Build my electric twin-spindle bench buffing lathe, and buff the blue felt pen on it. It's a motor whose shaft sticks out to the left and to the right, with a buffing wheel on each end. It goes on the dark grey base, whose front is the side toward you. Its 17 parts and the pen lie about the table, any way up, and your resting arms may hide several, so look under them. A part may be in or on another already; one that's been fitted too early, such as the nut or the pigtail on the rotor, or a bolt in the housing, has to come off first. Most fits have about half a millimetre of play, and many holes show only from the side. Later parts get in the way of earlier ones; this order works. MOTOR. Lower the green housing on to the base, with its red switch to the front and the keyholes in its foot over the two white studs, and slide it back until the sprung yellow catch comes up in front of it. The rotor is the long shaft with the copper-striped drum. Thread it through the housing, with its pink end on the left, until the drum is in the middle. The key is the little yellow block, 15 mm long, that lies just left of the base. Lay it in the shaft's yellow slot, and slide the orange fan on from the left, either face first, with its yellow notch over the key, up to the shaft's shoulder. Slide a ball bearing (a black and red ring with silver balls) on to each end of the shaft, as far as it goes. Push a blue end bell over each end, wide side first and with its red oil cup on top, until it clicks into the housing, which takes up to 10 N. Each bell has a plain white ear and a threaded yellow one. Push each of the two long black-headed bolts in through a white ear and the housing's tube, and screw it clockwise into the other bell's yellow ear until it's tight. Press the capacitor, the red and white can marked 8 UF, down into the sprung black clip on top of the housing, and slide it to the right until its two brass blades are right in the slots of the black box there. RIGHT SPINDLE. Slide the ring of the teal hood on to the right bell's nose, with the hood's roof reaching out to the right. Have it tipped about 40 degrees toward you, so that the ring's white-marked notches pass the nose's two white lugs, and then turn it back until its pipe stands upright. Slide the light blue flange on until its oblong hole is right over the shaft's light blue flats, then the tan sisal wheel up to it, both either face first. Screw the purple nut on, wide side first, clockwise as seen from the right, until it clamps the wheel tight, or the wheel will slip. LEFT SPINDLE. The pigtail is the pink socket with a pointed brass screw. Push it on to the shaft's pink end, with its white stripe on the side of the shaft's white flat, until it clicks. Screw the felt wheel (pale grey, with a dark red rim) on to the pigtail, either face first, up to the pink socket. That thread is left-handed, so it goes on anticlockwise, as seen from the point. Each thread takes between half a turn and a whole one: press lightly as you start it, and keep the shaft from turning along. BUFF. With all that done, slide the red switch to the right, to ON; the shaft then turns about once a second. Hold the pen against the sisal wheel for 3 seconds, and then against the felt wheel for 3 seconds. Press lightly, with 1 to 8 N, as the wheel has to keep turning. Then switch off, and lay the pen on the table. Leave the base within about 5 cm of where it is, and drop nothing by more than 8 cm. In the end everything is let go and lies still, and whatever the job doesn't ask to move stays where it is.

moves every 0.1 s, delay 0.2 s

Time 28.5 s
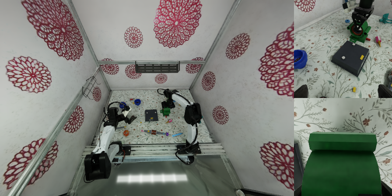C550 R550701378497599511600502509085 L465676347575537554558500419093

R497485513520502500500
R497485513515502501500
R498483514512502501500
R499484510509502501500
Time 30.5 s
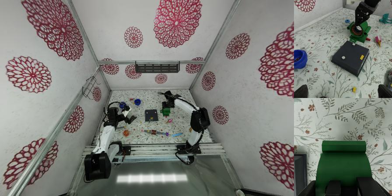C550 R549697380497594534600501508070 L465676347575537554558500419093

R500501500500500500460
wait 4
R502490496498500499490
R505478493496500498490
R504459494497500498490
R503441498499501499490
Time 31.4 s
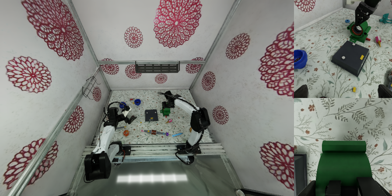C550 R549697380497595532600500508070 L465676347575537554558500419093

R497436505503501501490
R494441506504502502490
R488462498501503501490
R482477493499505499490
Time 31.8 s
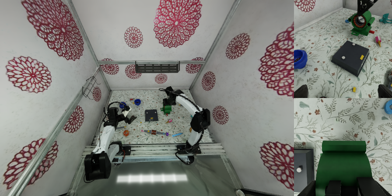C550 R549679380496594534600501507070 L465676347575537554558500419093

R466488486498505499490
R453491484500505499490
R439489482502504500490
R432487481503503501490
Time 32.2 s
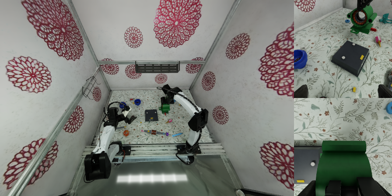C550 R538677375499595531600499507070 L465676347575537554558500419093

R435486486504503502490
R443487491505504502490
R461493497505505501490
R475499501505505501490
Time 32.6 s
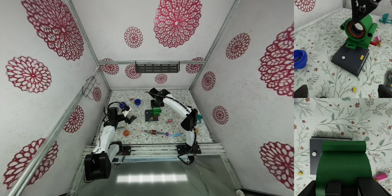C550 R513676367495595531599501511070 L465676347575537554558500419093

R493508502503505499490
R503513505503504498490
R505509507504504498490
R503498509505503500490
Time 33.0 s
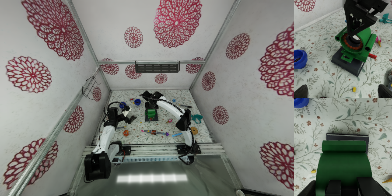C550 R506682364497595530600500510070 L465676347575537554558500419093

R501487511506503502490
R501486510506502503490
R501487510506502503490
R501487510506502503490
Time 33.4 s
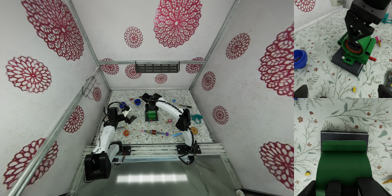C550 R507685364499596529600498509070 L465676347575537554558500419093

R501487510506502502490
R501487510505502502490
R501487509505502502490
R501488509505502502490
R501488509505502502490
R501488509505502502490
R500488509505501502490
R500489508505501502490
R500491507504501502490
R500497499
R498506486495497499490
R497511483492496498490
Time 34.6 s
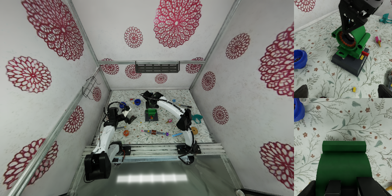C550 R508679371498592540600501504070 L465676347575537554558500419093

R498512483492496498490
R498511484493497498490
R498510488494497498490
R500509492496498499490
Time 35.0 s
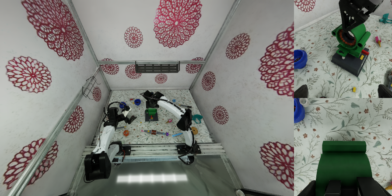C550 R508679369497593538600501505070 L465676347575537554558500419093

R501508496497499499490
R502506499
hold
R500499503
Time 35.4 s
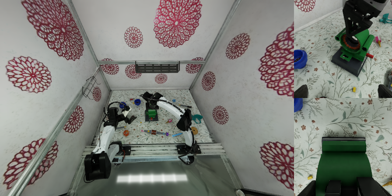C550 R507682366498594533600500507070 L465676347575537554558500419093

R500499503
R500499503
R499499502
R499499502
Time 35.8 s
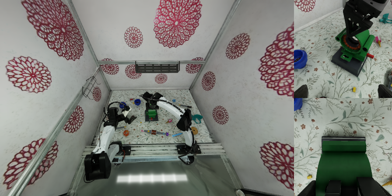C550 R507682366498594533600500508070 L465676347575537554558500419093

R499499501
R499499502
R499499502
R499499501
R499501503502501501490
R499503505502501502490
R501507505502501502490
R503508503502501502490
R503506502
R503505503
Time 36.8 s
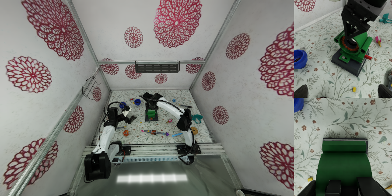C550 R507684367497594534600501508070 L465676347575537554558500419093

R503508503
R503511502
R503511503
R502511503
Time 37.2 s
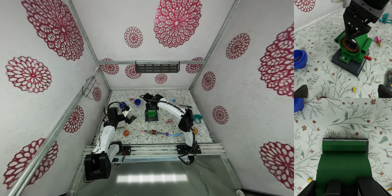C550 R507684367495593536600503508070 L465676347575537554558500419093

R502512504
R502512504
R502512504
R502512504
R501511504
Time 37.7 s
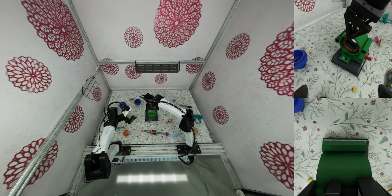C550 R507684366494593537600503508070 L465676347575537554558500419093

R501511504
R501511504
R501511503
R501511503
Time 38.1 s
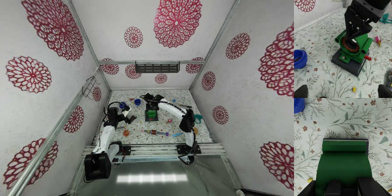C550 R507684367494593537600503508070 L465676347575537554558500419093

R501511502498501498490
R502510501497501498490
R502510500497501498490
R501510498497500497490
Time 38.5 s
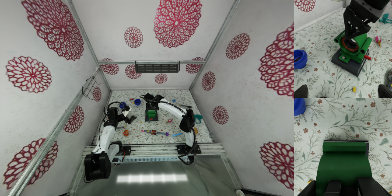C550 R507684368494592538600504507070 L465676347575537554558500419093

R501510497496500497490
R501510497496500497490
R502510497496500497490
R502510496496500498490
R502510496496500498490
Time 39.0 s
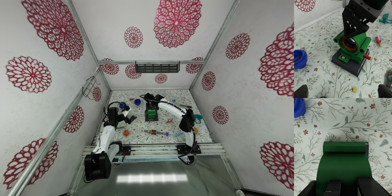C550 R507684368494592539600504507070 L465676347575537554558500419093

R503510496496500499490
R504510496496500500490
R503510497495500499490
R502510498494500498490
R501510496494500496490
R499510494494500495490
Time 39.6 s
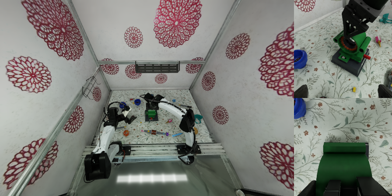C550 R507684369493592539600505507070 L465676347575537554558500419093

R500510490496499495490
R501510488497499496490
R502510487498499497490
R503510487498499498490
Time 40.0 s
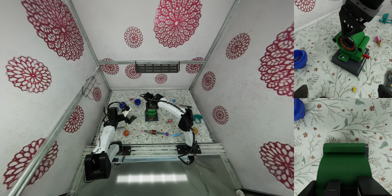C550 R507684370494592539600504506070 L465676347575537554558500419093

R503510489496499498490
R502510491494499497490
R502510491494499497490
R502509491494499497490
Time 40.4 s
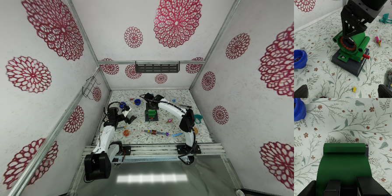C550 R507684370494591541600504506070 L465676347575537554558500419093

R502509491494499497490
R502509491494499497490
R502510491494499497490
R502509491494499497490
R502509491494499497490
R502509491494499497490
R502510491494499497490
R502510491494499497490
R502509491494499497490
R502509491494499497490
R502509491494499497490
R501505491497500498490
R500501492501500499490
R500498491502500500490
R501496490503500500490
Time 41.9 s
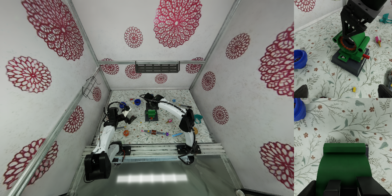C550 R507684370494591541600504506070 L465676347575537554558500419093

R500495491
R500495492
R500496492
R500496492
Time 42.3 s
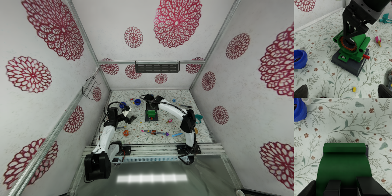C550 R507684369493590543600504507070 L465676347575537554558500419093

R500496492
R500496492
R500496492
R500496492
R500496492
R500496492
R500496492
R500496492
R500496492
R501498494501501501490
R501500495
R501502496
R500505496
R501508496
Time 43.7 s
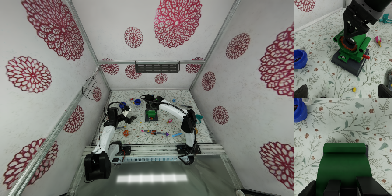C550 R507684369493589544600505507070 L465676347575537554558500419093

R501511495
R500511496
R500511496
R500512496498502498490
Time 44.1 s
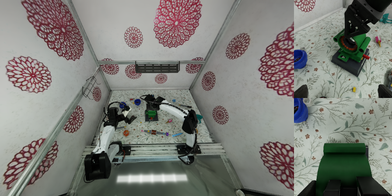C550 R508684368492588546600506507070 L465676347575537554558500419093

R500512496497501498490
R500511496497501498490
R500511496497501498490
R500512496497501498490
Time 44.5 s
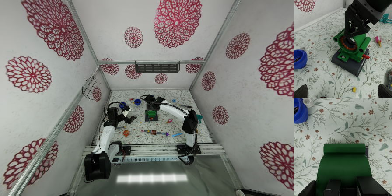C550 R508684369492588546600506507070 L465676347575537554558500419093

R500511496497501498490
R500511496497501498490
R500511496497501498490
R500511496497501498490
R500512496497501498490
R500511496497501498490
R501511496497501499490
R502511496497501501490
R501511497496501500490
R500512498495501499490
R499512498495501497490
R497511497495501496490
R498511495497501496490
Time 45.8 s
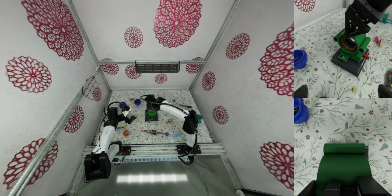C550 R508684369492588546600506507070 L465676347575537554558500419093

R499511493499501497490
R500511492499501499490
R502511492499501500490
R502511494497501500490
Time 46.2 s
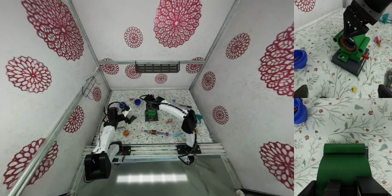C550 R507684369493588547600504507070 L465676347575537554558500419093

R501511496495501499490
R501511496495501499490
R500511495495501499490
R501511495495501499490
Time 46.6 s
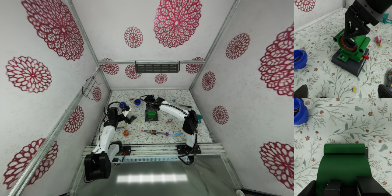C550 R507684369492587548600505507070 L465676347575537554558500419093

R501511495495501499490
R501511495495501499490
R501511495495501499490
R501511495495501499490
R501511495495501499490
R501511495495501499490
R501511495495501499490
R501511495495501499490
R501511495495501499490
R501511495495501499490
R500507494495501499490
R500503493496501499490
R499499493496501499490
R499495493497501500490
R499495493
R499495493
R499495493
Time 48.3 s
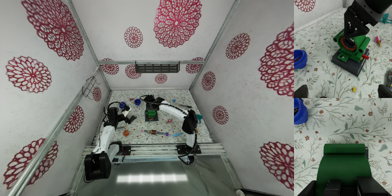C550 R507684369493588548600505506070 L465676347575537554558500419093

R499495493
R499495493
R499495493
R500495493
R500495493
R500495493
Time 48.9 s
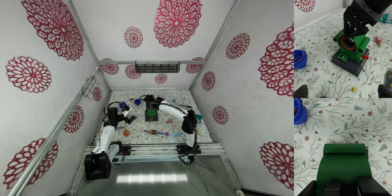C550 R507684369494588548600504505070 L465676347575537554558500419093

R500496493
R499496494
R500496496
R500496497
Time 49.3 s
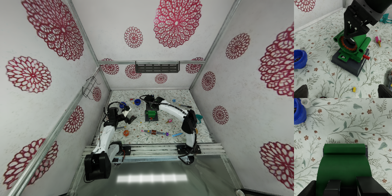C550 R508684368494588546600505504070 L465676347575537554558500419093

R500495500
R500495500
R500495500
R500495500
R500495500
R500495500
R500495500
R500495500
R500496500
R499497500502499501490
R499499499
R499501499
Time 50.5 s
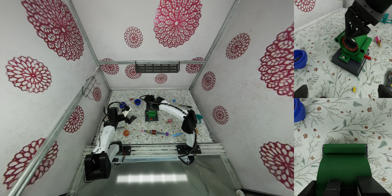C550 R508685368494589545600504504070 L465676347575537554558500419093

R499503500
R499506500
R500508499
R499508500
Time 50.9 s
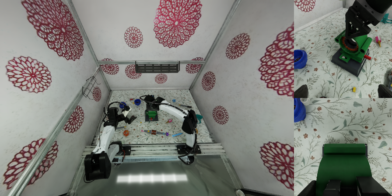C550 R508685368493589546600505505070 L465676347575537554558500419093

R499506500
R499502500
hold
hold
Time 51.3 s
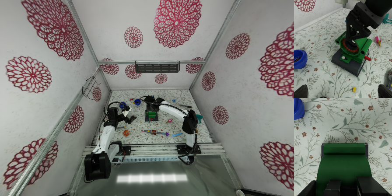C550 R508686367493589545600504506070 L465676347575537554558500419093

hold
hold
R499501501
R499500502
R499501502
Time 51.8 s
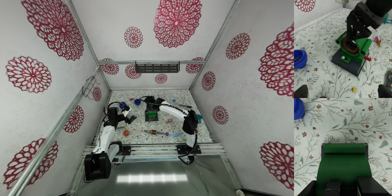C550 R508687367493589546600505506070 L465676347575537554558500419093

R499501502
R499500502
R499500502
R500500506
R500499510502501500490
R500499512503501500490
R499499514504500501490
R498498515504500501490
R498498517505500501490
R498498519505501501490
R498498520505501501490
R499499519505501500490
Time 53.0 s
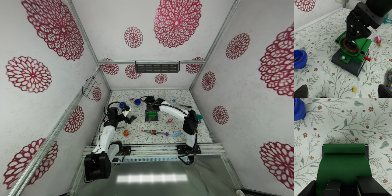C550 R508686368492588547600505506070 L465676347575537554558500419093

R498499519505501500490
R498499518505501500490
R498499518505501500490
R498499518505501500490
R498499518505501500490
R498498517505501500490
R498498515505501501490
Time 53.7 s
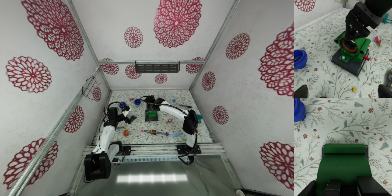C550 R508687368492588547600505507070 L465676347575537554558500419093

R499498513504502501490
R499498508503501501490
R498498505
R499498505
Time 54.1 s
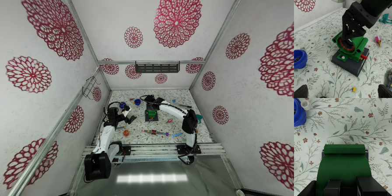C550 R508687371493587549600505507070 L465676347575537554558500419093

R499498505
R499498505
R499498505
R499498505
R499498505
R499498505
R498498505
R499498505
R499498505502501501520
R499498505502501501520
R499498504502501501518
R504509488494499497500
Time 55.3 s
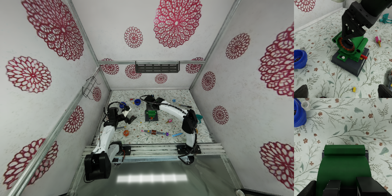C550 R506684375490583555600508505088 L465676347575537554558500419093

R505517478490497494500
R506517478489497494500
R507517479490497494500
R506516480490497495500
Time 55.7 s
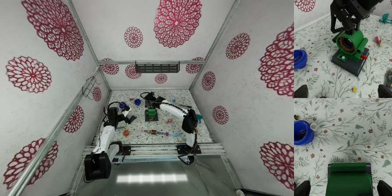C550 R506682378490581558599510504089 L465676347575537554558500419093

R506514483492498495500
R506512486493499496500
R506508486494500496500
R505503485495500497500
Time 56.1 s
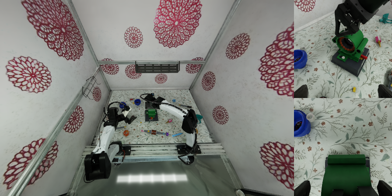C550 R507685374492585552600507505089 L465676347575537554558500419093

R503489483497499498500
R501476483499498500500
R499467482502494502500
R496459483505490505500
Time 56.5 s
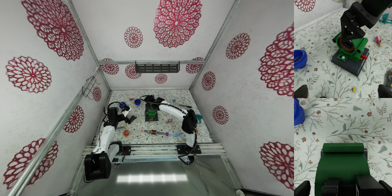C550 R508687369495588547600502507089 L465676347575537554558500419093

R500467477507482506500
R505480471508474506500
R513499464509467506500
R512507463510461508500
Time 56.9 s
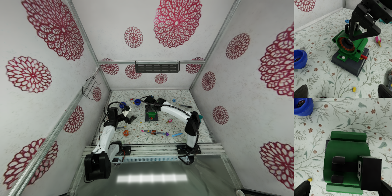C550 R510683360488588546598503520089 L465676347575537554558500419093

R508509462512457510500
R504506463514455512500
R502505464515454513500
R503506464515454513500
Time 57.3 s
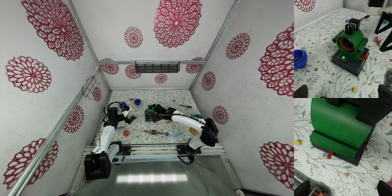C550 R520693343470588537583505555089 L465676347575537554558500419093

R504507464514454513500
R505509461514453513500
R507511462513456512500
R509512463513459511500
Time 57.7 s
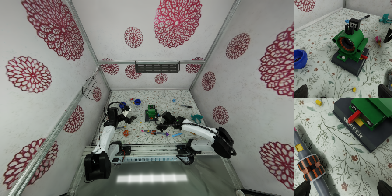C550 R527702328451584524553506585089 L465676347575537554558500419093

R507508471511468510500
R505505479509475509500
R498498490507483508500
R495493497506489507500
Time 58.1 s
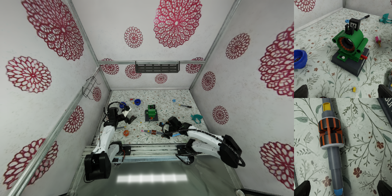C550 R533710317442581511523504597089 L465676347575537554558500419093

R492491501505494507500
R493491503504496506500
R494491503504498506500
R495491503504498505500
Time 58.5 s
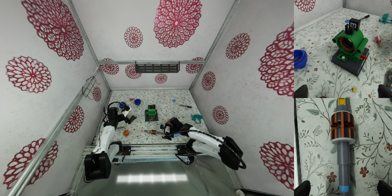C550 R533710315440579508516503599089 L465676347575537554558500419093

R496493503503499505500
R497496502502499503500
R499499501
hold
